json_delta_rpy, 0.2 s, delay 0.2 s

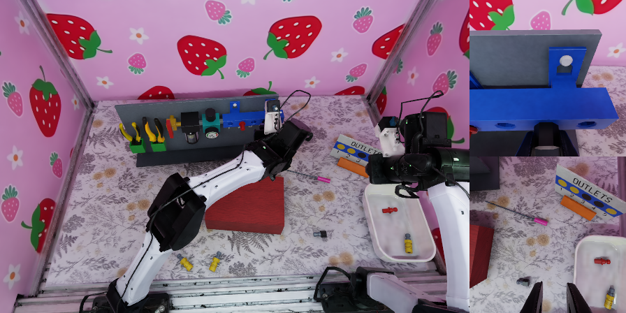R 254 -328 263, 50 -1 -87, -1 -100 0, 24. L 460 -89 190, 91 6 -42, 5 -100 -2, 20. Camera -90 42 874, 55 -4 -84, -5 -100 1

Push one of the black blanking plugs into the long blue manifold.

{"left": {"position": {"x": 1.7, "y": 1.0, "z": -0.3}, "grip": 0.39}}
